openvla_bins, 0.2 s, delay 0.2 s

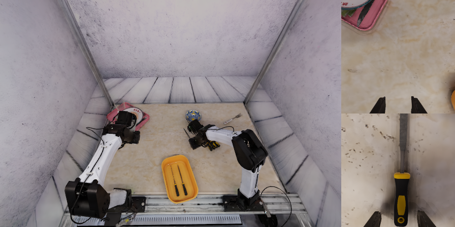R 163 211 964, -9 47 88, 90 -33 27, 39. L -206 143 809, 6 30 95, 99 7 -8, 28. Camera 888, -1 -66 -75

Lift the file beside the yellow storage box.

128 128 128 128 128 128 117 128 128 128 128 128 128 84
